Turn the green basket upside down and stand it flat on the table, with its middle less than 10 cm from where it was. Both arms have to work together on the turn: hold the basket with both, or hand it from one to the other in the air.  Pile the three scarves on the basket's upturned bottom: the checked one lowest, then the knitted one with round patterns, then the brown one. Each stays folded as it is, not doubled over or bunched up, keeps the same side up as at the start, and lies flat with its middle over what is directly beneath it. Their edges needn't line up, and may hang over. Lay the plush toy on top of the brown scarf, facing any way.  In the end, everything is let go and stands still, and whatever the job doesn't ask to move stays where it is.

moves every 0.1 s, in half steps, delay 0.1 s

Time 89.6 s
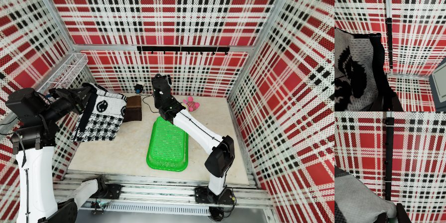C552 R488602391490498600497400498009 L421591352544511589503401511009

R504484494
R502494496
hold
R496510502
R498510502
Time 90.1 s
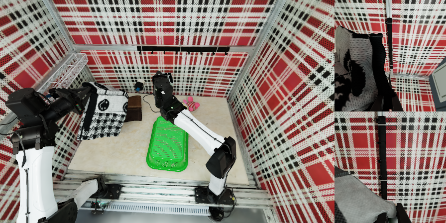C552 R489599390490495599500400495009 L421591352544511589503401511009

R498510502
R498510502
R498510502
R498510502
R498510502
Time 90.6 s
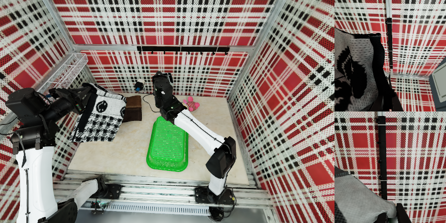C552 R489599390490495599500400495009 L421591352544511589503401511009

R498510502
R500510502
R498510502
R498508502
R498508502
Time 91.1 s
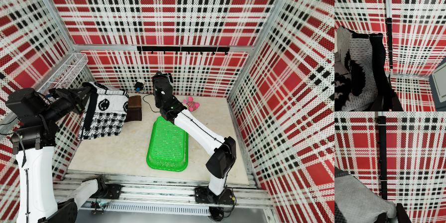C552 R489599390490495599499400495009 L421591352544511589503401511009

R500506502
R498506502
R498506502
R498504502
R498504502
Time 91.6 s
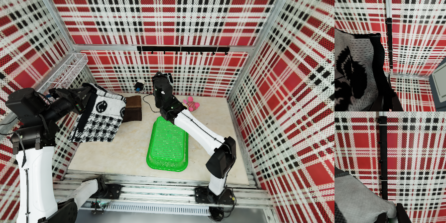C552 R489599390490496599499400496009 L421591352544511589503401511009

R498504502
R498504502
R498504502
R498504502
R498504502
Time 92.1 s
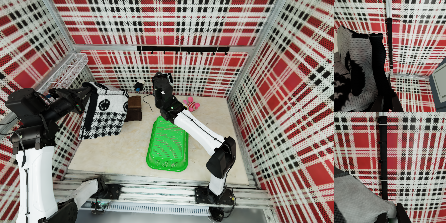C552 R489599390490496599499400496009 L421591352544511589503401511009

R498504502
R498504502
R498504502
R498504502
R498504502
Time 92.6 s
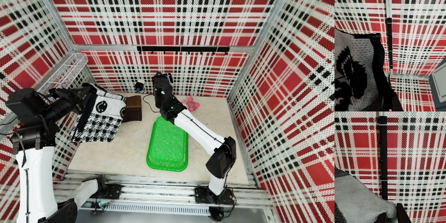C552 R489599390490496599499400496009 L421591352544511589503401511009

R498504502
R498504502
hold
hold
hold
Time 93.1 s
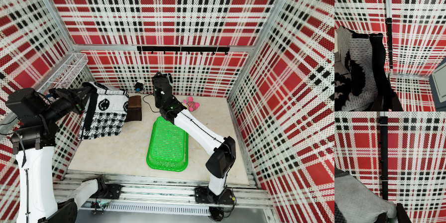C552 R489600390490496599499400496009 L421591352544511589503401511009

hold
hold
hold
hold
hold
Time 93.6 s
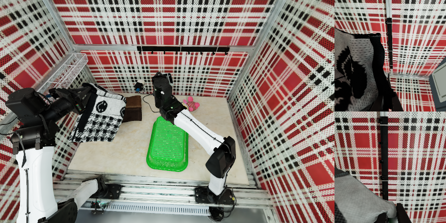C552 R489600390490496599499400496009 L421591352544511589503401511009

hold
hold
hold
hold
hold
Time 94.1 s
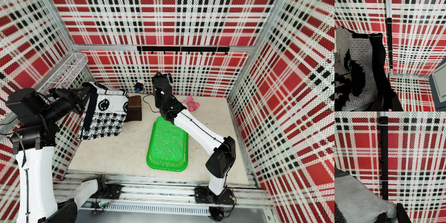C552 R489600390490496599499400496009 L421591352544511589503401511009

hold
hold
hold
hold
hold
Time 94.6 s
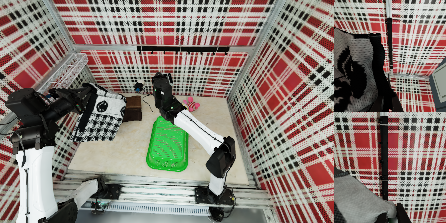C552 R489600390490496599499400496009 L421591352544511589503401511009

hold
hold
hold
hold
hold
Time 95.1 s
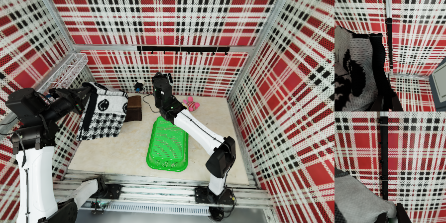C552 R489600390490496599499400496009 L421591352544511589503401511009

hold
hold
hold
hold
hold
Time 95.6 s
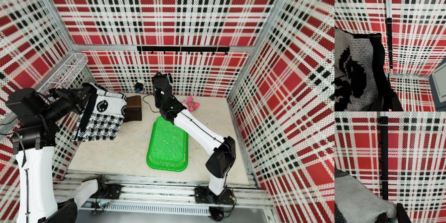C552 R489600390490496599499400496009 L421591352544511589503401511009

hold
hold
hold
hold
hold
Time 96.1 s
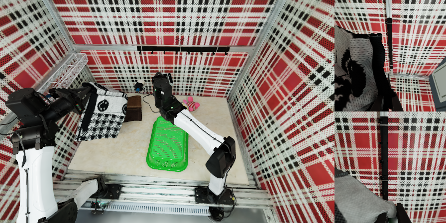C552 R489600390490496599499400496009 L421591352544511589503401511009

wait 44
R506500498494502496492
R512502495490502494492
R526506491475506487492
R537502484465512482492
R549496478457516478492
R557510477451520474492
R557542479445520468492
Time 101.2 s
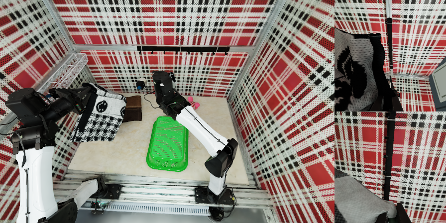C552 R493594388495510599493401510009 L421591352544511589503401511009

R555570482438520463492
R547582484442516463492
R541580482450514466492
R537578478461510472492
R531562481469508477492
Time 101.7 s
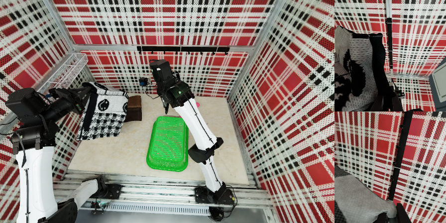C552 R498598386503531595482407532009 L421591352544511589503401511009

R524538489479508485492
R520524493486508491492
R518516495490508492492
R516514497490508492492
R514512497492506492492
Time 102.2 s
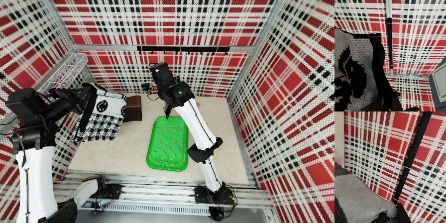C552 R500602385505537593479410537009 L421591352544511589503401511009

R510512500492506494492
R506510502494504494492
R502504500496502496492
hold
R500496500
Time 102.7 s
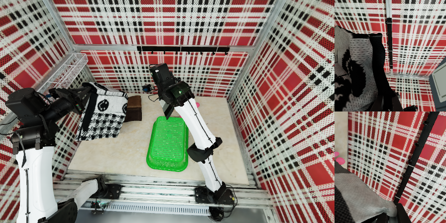C552 R502604385508539592477411540009 L421591352544511589503401511009

R500494500
R498494500
R498496500
R498496500
R498494500
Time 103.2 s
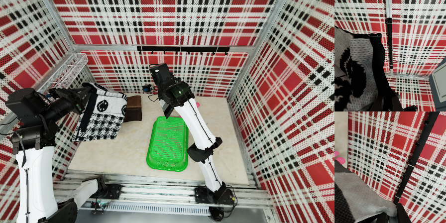C552 R502604385508539592477411540009 L421591352544511589503401511009

R498496500
R498496500
R498496500
R498496500
R498496500
